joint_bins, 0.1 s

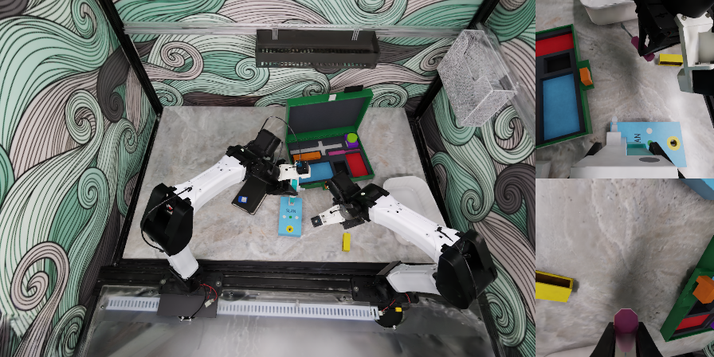R joints 37 76 49 -51 12 -74, 223 -180 88, 31 -4 -95, 90 35 27, 17. L joints -36 97 77 -40 36 48, 272 -15 169, -2 -71 -71, -100 6 -3, 39. Camera -159 45 956, 50 3 -86, 3 -100 -1

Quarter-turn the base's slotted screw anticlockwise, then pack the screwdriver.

133 122 125 132 129 144 5 128 128 128 128 128 128 72
